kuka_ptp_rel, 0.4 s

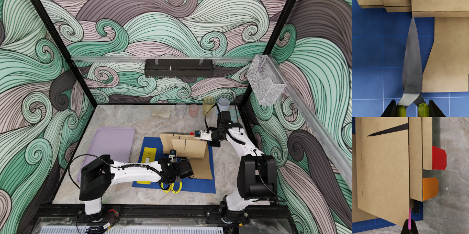R joints 2 91 65 -44 -23 -84, 346 -228 126, 32 40 -86, 95 -6 32, 1. L joints -71 110 75 -45 -23 -66, 182 -45 64, 43 -4 -90, -8 -100 1, 34. Camera -127 -68 887, 65 1 -76, 1 -100 0

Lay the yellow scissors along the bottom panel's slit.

R: GRIP(0.0)
L: PTP_REL {A1 -2.55, A2 11.73, A3 16.87, A4 -6.34, A5 -0.14, A6 -2.44}
L: GRIP(20.3)
